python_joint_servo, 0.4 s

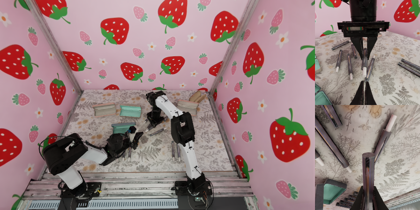R joints 28 130 118 -84 -10 73, 355 -86 84, -18 12 -98, -73 -68 5, 14. L joints -49 98 25 62 0 0, 279 -7 109, 66 -73 -20, -74 -67 1, 3. Camera -148 -78 893, 65 -3 -76, -2 -100 3
right.servo_j([0.493, 2.275, 2.056, -1.460, -0.177, 1.281])
right.gripper.move(0.014)
left.servo_j([-0.848, 1.719, 0.436, 1.085, -0.002, -0.004])
left.gripper.move(0.003)

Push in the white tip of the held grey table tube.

right.servo_j([0.504, 2.231, 2.066, -1.456, -0.168, 1.300])
right.gripper.move(0.000)
left.servo_j([-0.851, 1.734, 0.454, 1.102, -0.020, -0.002])
